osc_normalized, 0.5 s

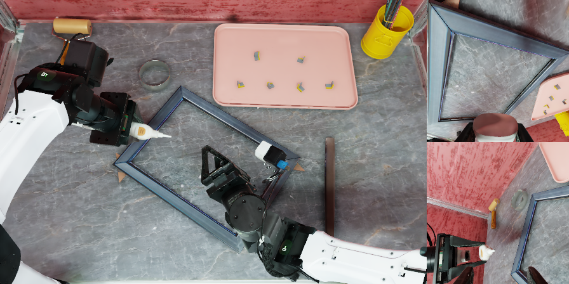R 273 3 174, 88 42 -20, 0 -44 -90, 44. L 344 166 143, 15 -40 -90, 95 -18 24, 34. Camera 15 13 836, 40 -1 -92, 0 -100 1

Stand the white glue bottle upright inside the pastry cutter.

[0.123, 0.339, -0.029, 0.004, 0.000, 0.035, -0.02, 0.037, -0.167, 0.004, -0.297, 0.246, 0.151, 0.34]
